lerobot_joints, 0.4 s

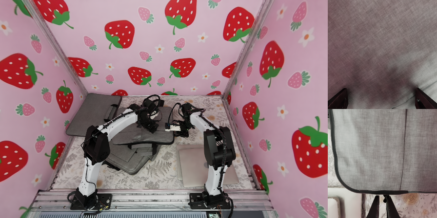R joints 14 110 80 -54 -24 -76, 354 -154 66, 2 42 -91, 100 0 2, 13. L joints -36 128 113 -61 0 -1, 402 21 83, 20 -14 -97, -57 -82 0, 89. Camera -92 -88 879, 63 1 -78, 0 -100 -2
{"right_j1.pos": 13.7, "right_j2.pos": 109.6, "right_j3.pos": 80.0, "right_j4.pos": -53.9, "right_j5.pos": -23.6, "right_j6.pos": -76.1, "right_grip.pos": 14, "left_j1.pos": -35.6, "left_j2.pos": 127.9, "left_j3.pos": 113.0, "left_j4.pos": -61.0, "left_j5.pos": -0.2, "left_j6.pos": -0.7, "left_grip.pos": 97}

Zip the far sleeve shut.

{"right_j1.pos": 14.5, "right_j2.pos": 105.5, "right_j3.pos": 74.7, "right_j4.pos": -53.0, "right_j5.pos": -23.5, "right_j6.pos": -73.5, "right_grip.pos": 9, "left_j1.pos": -35.7, "left_j2.pos": 129.3, "left_j3.pos": 113.2, "left_j4.pos": -62.8, "left_j5.pos": -0.3, "left_j6.pos": -0.3, "left_grip.pos": 98}
